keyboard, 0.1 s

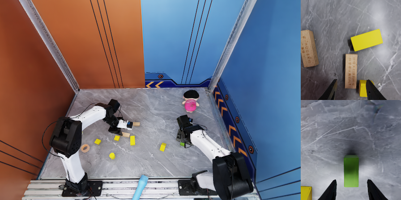R 204 833 386, 11 94 32, 95 0 -32, 52. L -195 840 445, 33 94 -7, -21 1 -98, 48. Camera 899, -1 76 65, 100 1 0

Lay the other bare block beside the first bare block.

L> d1 f7
